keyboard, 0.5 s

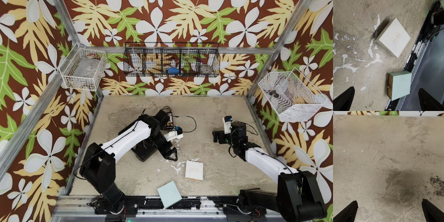R 318 781 470, -10 65 75, 99 4 11, 94. L 21 733 320, 51 82 -26, 42 -49 -76, 94. Camera 883, 0 78 63, 100 0 0

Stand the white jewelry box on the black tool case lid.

R> w1 l1 L> d90 f47 s19 i9 e29 j5
